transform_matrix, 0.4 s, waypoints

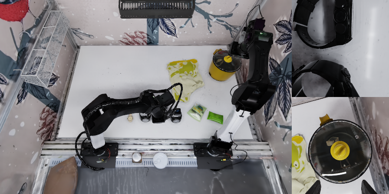R 469 -434 235, 46 -13 -88, -27 -96 0, 55. L 165 -32 48, 2 -26 -97, -100 -1 -2, 18. Camera -154 45 931, 46 1 -89, 1 -100 -1
right matrix: 0.845 -0.267 0.462 0.469 -0.232 -0.964 -0.132 -0.434 0.481 0.005 -0.877 0.235; gripper: 0.055
left matrix: 0.008 -1.000 0.021 0.165 -0.965 -0.013 -0.261 -0.032 0.261 -0.019 -0.965 0.048; gripper: 0.018

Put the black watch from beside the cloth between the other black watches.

right matrix: 0.845 -0.267 0.463 0.469 -0.232 -0.964 -0.132 -0.434 0.481 0.004 -0.877 0.235
left matrix: 0.003 -1.000 -0.004 0.160 -0.973 -0.002 -0.229 -0.027 0.229 0.005 -0.973 0.031; gripper: 0.048
